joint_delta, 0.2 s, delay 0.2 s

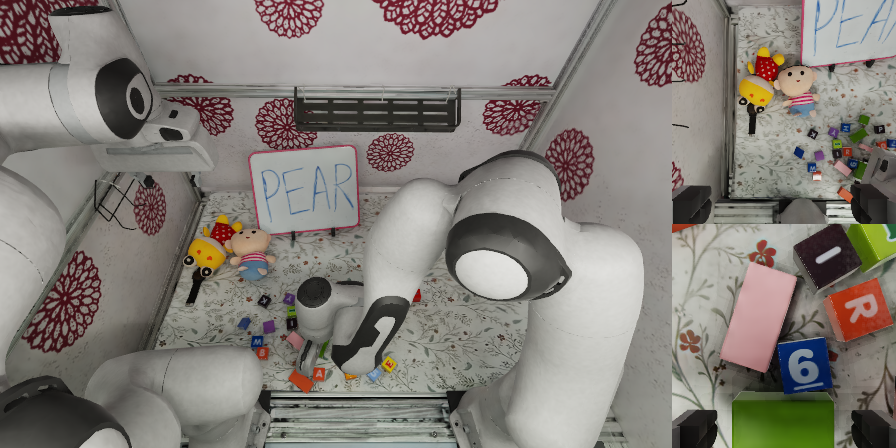R joints 45 24 16 -145 -29 166 63, 176 101 30, 0 0 -100, 94 -35 0, 74. L joints 4 -40 5 -136 3 96 52, 331 374 466, 0 0 -100, 1 -100 0, 78. Camera -125 62 888, 64 -1 -77, 0 -100 0

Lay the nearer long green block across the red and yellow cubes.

R515520482509485509513501 L500500500500500500500501
